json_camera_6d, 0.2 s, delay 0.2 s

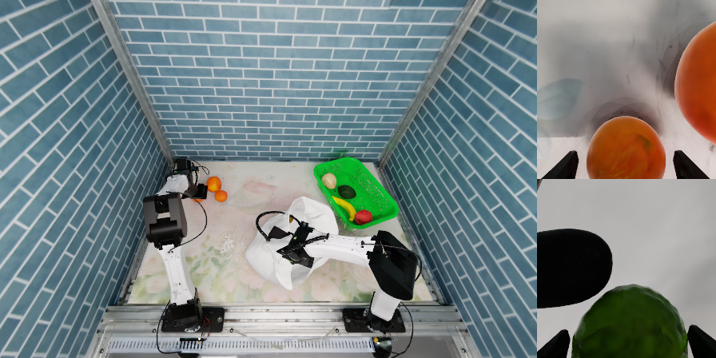R 106 292 865, 10 37 93, 94 27 -21, 94. L -337 77 1044, -2 32 95, 100 1 2, 77. Camera 889, 2 -64 -77
{"right": {"position": [0.106, 0.292, 0.865], "rotation": [0.329, -0.890, 0.316, 0.939, 0.273, -0.209], "gripper": 0.094}, "left": {"position": [-0.337, 0.077, 1.044], "rotation": [0.006, -0.947, 0.321, 1.000, 0.014, 0.021], "gripper": 0.077}}

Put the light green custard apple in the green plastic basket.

{"right": {"position": [0.106, 0.292, 0.865], "rotation": [0.331, -0.889, 0.318, 0.939, 0.274, -0.210], "gripper": 0.094}, "left": {"position": [-0.337, 0.076, 1.042], "rotation": [0.005, -0.948, 0.317, 1.000, 0.014, 0.025], "gripper": 0.078}}
